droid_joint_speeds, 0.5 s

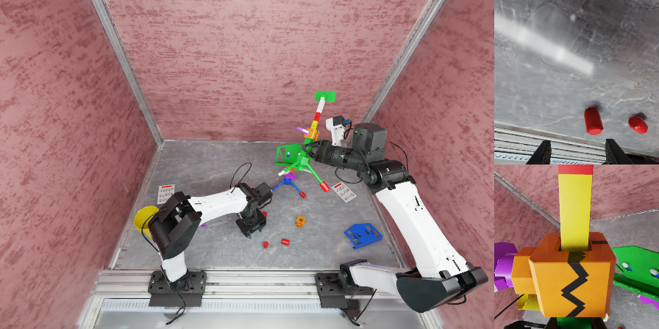R joints 15 72 84 -37 -28 31, 336 -134 395, 66 64 -39, 33 -71 -62, 20. L joints -51 102 69 -55 17 -83, 168 25 76, -19 -22 -96, 54 -84 8, 46. Camera -120 75 863, 63 -2 -78, 0 -100 3

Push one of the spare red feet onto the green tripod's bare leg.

[0.00, 0.00, 0.00, 0.00, 0.00, 0.00, 0.99, -0.09, 0.15, 0.11, 0.04, 0.05, -0.14, 0.50]
